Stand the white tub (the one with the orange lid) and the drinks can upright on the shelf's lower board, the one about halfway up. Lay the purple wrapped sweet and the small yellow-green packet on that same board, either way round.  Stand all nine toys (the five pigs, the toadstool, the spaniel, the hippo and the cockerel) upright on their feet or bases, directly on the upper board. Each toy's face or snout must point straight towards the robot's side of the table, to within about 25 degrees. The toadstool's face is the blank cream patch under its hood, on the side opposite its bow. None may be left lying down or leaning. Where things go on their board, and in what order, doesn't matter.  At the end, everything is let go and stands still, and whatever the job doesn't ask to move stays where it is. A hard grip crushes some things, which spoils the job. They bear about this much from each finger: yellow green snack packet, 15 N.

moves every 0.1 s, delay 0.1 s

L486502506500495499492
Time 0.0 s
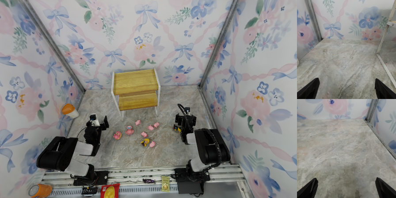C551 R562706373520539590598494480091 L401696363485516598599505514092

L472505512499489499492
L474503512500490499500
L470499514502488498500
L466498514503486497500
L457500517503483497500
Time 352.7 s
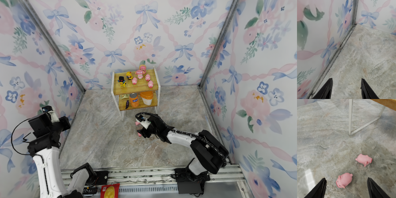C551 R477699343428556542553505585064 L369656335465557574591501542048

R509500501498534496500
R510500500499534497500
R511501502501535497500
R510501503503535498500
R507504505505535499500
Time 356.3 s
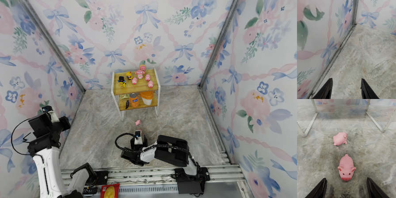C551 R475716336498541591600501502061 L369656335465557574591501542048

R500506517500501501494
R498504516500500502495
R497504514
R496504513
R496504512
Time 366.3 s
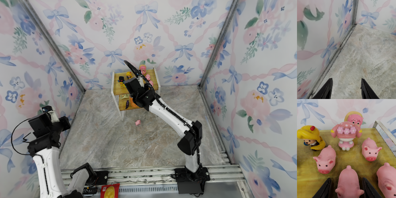C551 R481638386496541591600501504048 L369656335465557574591501542048

hold
hold
hold
R500492494500500500521
R498484486500500500521
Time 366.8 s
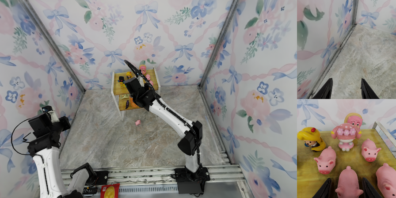C551 R481637386496541591600501504053 L369656335465557574591501542048

R499475475499499499511
R499470464
R497491460497494499500
R497514461495490498500
R498525472494491498500
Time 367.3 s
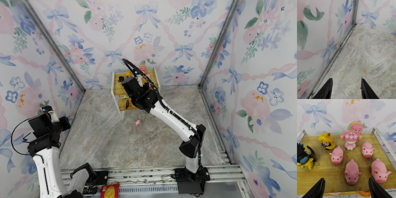C551 R480629376491540591600502509068 L369656335465557574591501542048

R492533479495489499500
R485538482496486500500
R486538481496486500500
R486535484497486502500
R485532487499486504500
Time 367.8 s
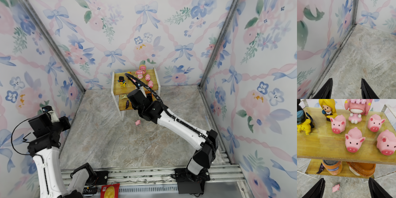C551 R482643367482548586598499521068 L369656335465557574591501542048

R487537488499486503500
R487540491500487503500
R488540495501487503500
R489539497501488504500
R490538499502488504500
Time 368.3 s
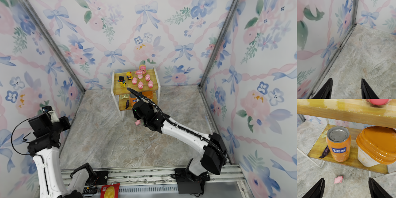C551 R480661361470550581594500535068 L369656335465557574591501542048

R492536501503489504500
R493536502504489504500
R491536502505489504500
R490535503505489504500
R488536503506489504500
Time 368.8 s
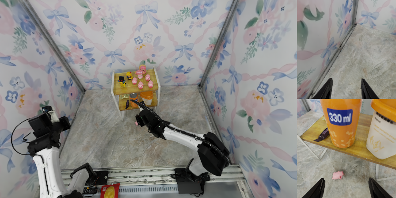C551 R481679360460550577589500545068 L369656335465557574591501542048

R486540503505489502500
R486546502505490500500
R486546501505490499500
R485544499506490499500
R485539498506490500500
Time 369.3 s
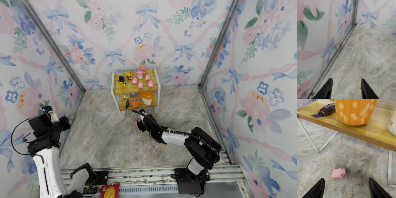C551 R479696359452546575584497555068 L369656335465557574591501542048

R486534497506491500500
R488527497505492500500
R490522497504493500500
R492520497503494500500
R493520496502495500500
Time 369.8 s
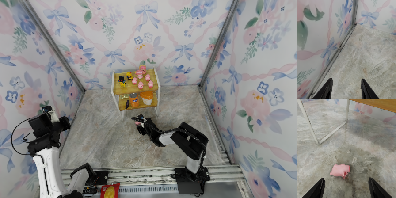C551 R476707359448543574579493560068 L369656335465557574591501542048

R495521495501496499500
R496521494500496498500
R496520494500496498500
R496521493500496498500
R496523492499496498500
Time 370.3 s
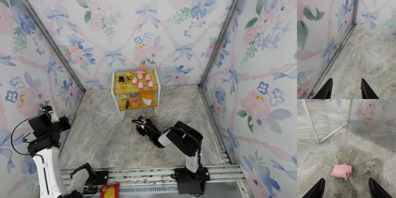C551 R475710359446540574578491562068 L369656335465557574591501542048

R496522492498496498500
R496518492498496498500
R496515493498497498500
R497514493498497498500
R497516492497497498500
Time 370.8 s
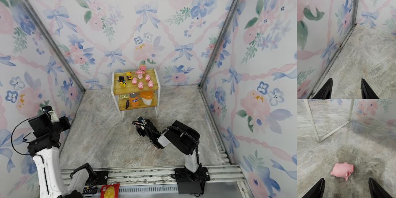C551 R475712359445539574577490563068 L369656335465557574591501542048

R498516492497497498500
R498515493497498498500
R499509495
R499503498
hold
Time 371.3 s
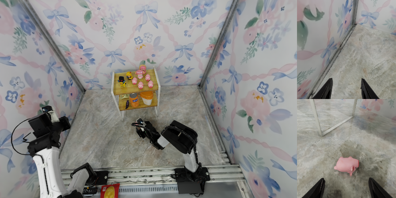C551 R474716357444542572575490565068 L369656335465557574591501542048

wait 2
R497503507
R494506512499501500500
R492506516499502500500
R491501519
R494498514499502501500
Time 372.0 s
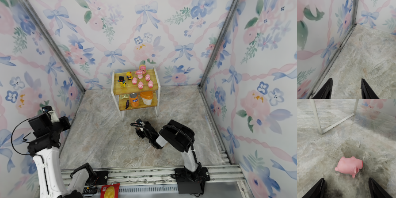C551 R472719358444543571575490565068 L369656335465557574591501542048

R496500512
R497503511
R497504513
R497505513
R497504513
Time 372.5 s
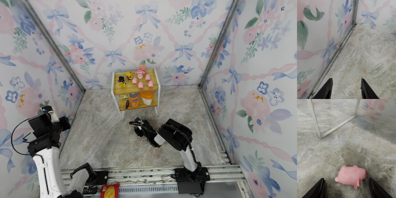C551 R470719361444542571575490565068 L369656335465557574591501542048

R497503512
R499501510
R501500508
R502500507
R501500507
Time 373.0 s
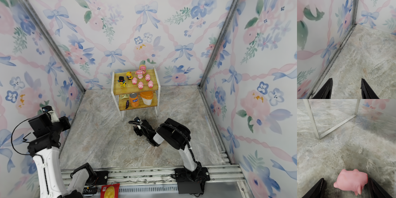C551 R469720362444543571575490565068 L369656335465557574591501542048

R501500507
R501500506
R501500503
hold
hold
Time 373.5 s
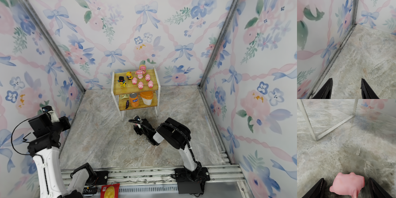C551 R469720364445543571576491564068 L369656335465557574591501542048

hold
hold
hold
R500499500501500500495
R500499500501500500495
R500499500501500500494
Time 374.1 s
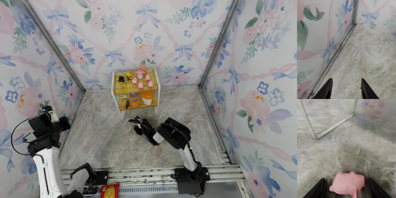C551 R469721364445544571576491564065 L369656335465557574591501542048

R499499500501500500494
R499499500501500500494
R499499500501500500494
R500500500501500500494
R500499501501500500494
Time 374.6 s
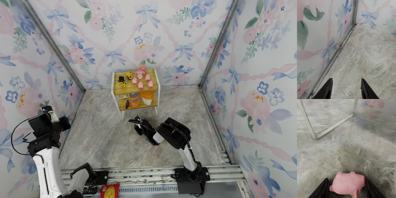C551 R469721364445544571576491564055 L369656335465557574591501542048

R500499501501500500494
R500499500500500500494
R500499500500500500494
R500499500500500500494
R500499500500500500494
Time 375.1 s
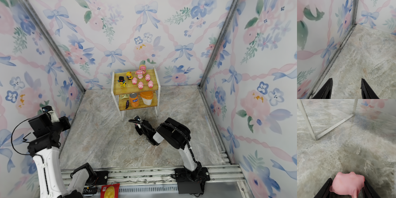C551 R469721364445543571576491564045 L369656335465557574591501542048

R500499500500500500494
R500499500500500500495
R500499500500500500507
hold
hold
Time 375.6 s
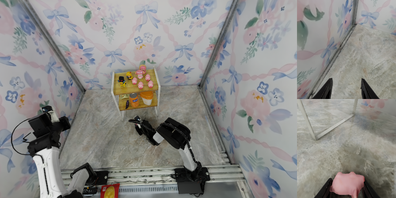C551 R469721364445543571576491564044 L369656335465557574591501542048

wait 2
R500488499
R500476498501500501500
R497471489495501502500
R495469482489503504500
R494481473482505504500
R493494467476507504500
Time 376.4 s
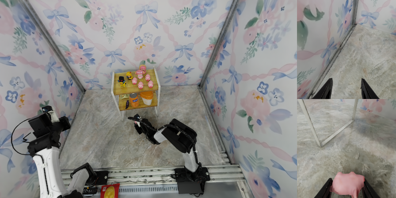C551 R468712362444545570577495564044 L369656335465557574591501542048

R498506467473509502500
R502510467471511501500
R504509471471513501500
R504507473472514502500
R504505475473515502500
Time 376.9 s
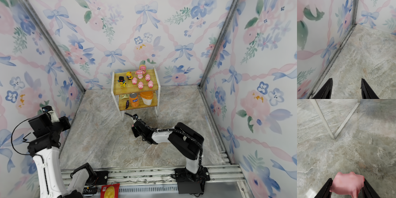C551 R465711351448562559582516555044 L369656335465557574591501542048

R504505475473515502500
R503504475473515502500
R503502476474515502500
R504502476474516501500
R505503476474516501500
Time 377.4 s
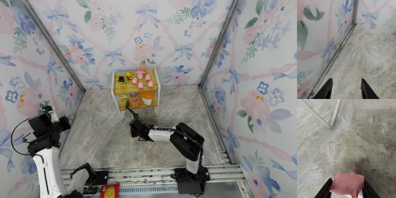C551 R465712346456576547589532532044 L369656335465557574591501542048

R505505477474516500500
R505507477473516499500
R505509478473517497500
R506512478472517496500
R506513478472518495500
